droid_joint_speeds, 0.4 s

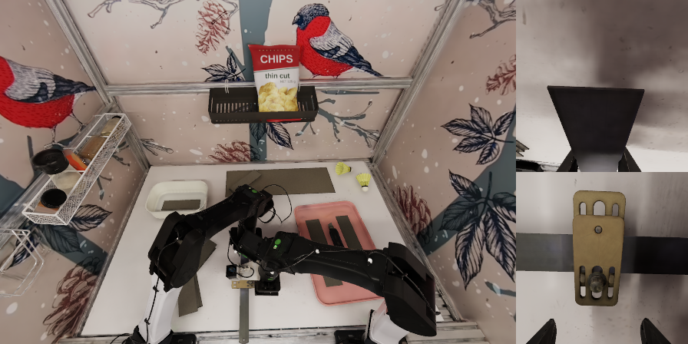R joints 63 99 71 -52 -2 -30, 162 7 77, 4 18 -98, 100 2 4, 62. L joints -41 123 100 -82 6 -41, 253 62 64, -26 10 -96, 1 -99 -10, 27. Camera -62 18 811, 68 -1 -73, -2 -100 -1

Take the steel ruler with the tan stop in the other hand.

[0.05, 0.14, 0.15, -0.01, 0.01, 0.04, 0.31, 0.00, 0.00, 0.00, 0.00, 0.00, 0.00, 0.85]
